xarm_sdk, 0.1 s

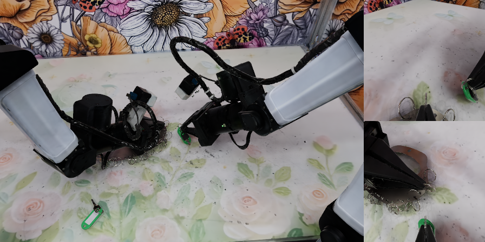R 302 -66 49, 40 70 -60, 80 -58 -14, 2. L 330 1 34, 54 -77 -34, -82 -58 1, 2. Camera -137 -39 512, 71 -3 -71, -6 -100 -2
right.set_servo_cartesian([302.4, -66.1, 48.9, -166.8, -52.1, 43.9])
right.set_gripper_position(15)
left.set_servo_cartesian([330.2, 0.9, 34.1, 178.8, -70.3, -53.7])
left.set_gripper_position(19)

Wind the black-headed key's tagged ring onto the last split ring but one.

right.set_servo_cartesian([309.2, -55.3, 49.6, -166.3, -53.0, 44.1])
right.set_gripper_position(0)
left.set_servo_cartesian([330.3, 0.8, 34.2, 178.8, -70.3, -53.7])
left.set_gripper_position(0)
